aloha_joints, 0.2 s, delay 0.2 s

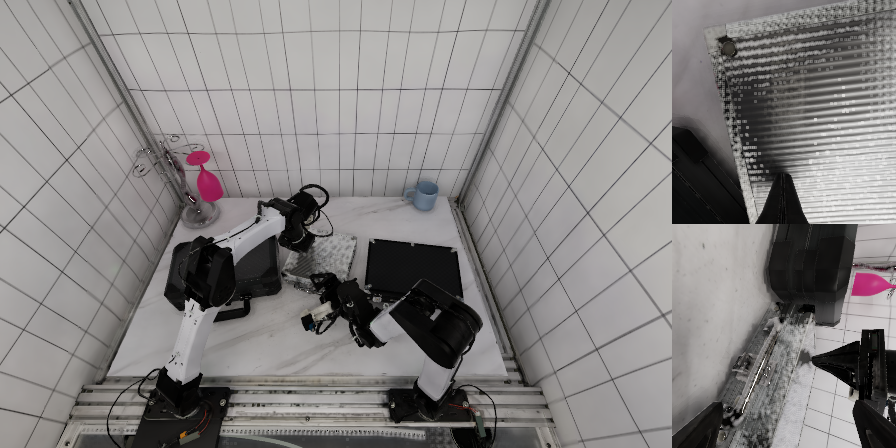R joints 45 98 25 52 0 -90, 291 -17 79, 66 65 -38, 27 27 92, 92. L joints -32 133 118 -63 -4 -9, 438 50 79, 23 -5 -97, -39 -92 -5, 0. Camera -149 -82 881, 66 2 -76, 1 -100 -1
[-0.566, 2.325, 2.067, -1.096, -0.075, -0.152, 0.00, 0.777, 1.717, 0.435, 0.901, -0.005, -1.564, 0.99]

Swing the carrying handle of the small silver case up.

[-0.553, 2.368, 2.029, -1.045, -0.026, -0.150, 0.00, 0.729, 1.708, 0.474, 0.863, -0.049, -1.581, 1.00]
